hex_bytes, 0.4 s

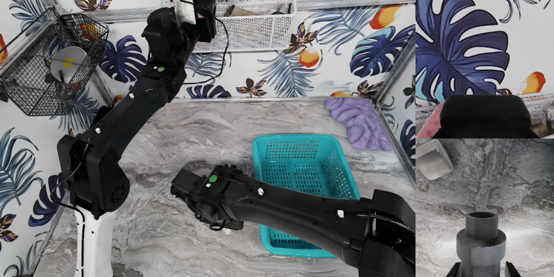R -5 600 216, 8 97 24, 97 -2 -24, 37. L -37 244 630, 37 -24 90, 92 -2 -38, 58. Camera 692, -7 78 62, 100 9 0

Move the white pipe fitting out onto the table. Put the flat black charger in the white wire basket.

7A87E19478107F47A0FFF7698178C67E68457FCD2A
